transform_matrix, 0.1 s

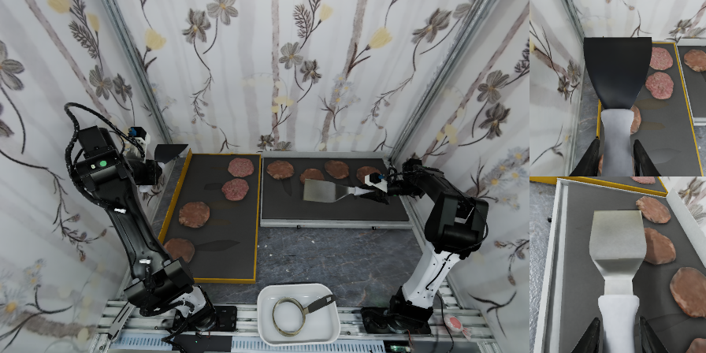R 423 -279 133, 29 77 -57, 95 -18 24, 34. L 312 441 375, 70 -2 -71, -1 -100 1, 31. Camera -133 106 867, 65 1 -76, 1 -100 -1
right matrix: -0.082 0.954 0.289 0.423 0.616 -0.179 0.767 -0.279 0.783 0.241 -0.573 0.133; gripper: 0.034
left matrix: 0.715 -0.014 0.699 0.312 -0.003 -1.000 -0.017 0.441 0.699 0.010 -0.715 0.375; gripper: 0.031

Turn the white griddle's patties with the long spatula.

right matrix: 0.064 0.985 0.163 0.407 0.511 -0.172 0.842 -0.286 0.857 0.029 -0.514 0.110; gripper: 0.000
left matrix: 0.714 -0.014 0.700 0.312 -0.004 -1.000 -0.017 0.440 0.700 0.009 -0.714 0.375; gripper: 0.000
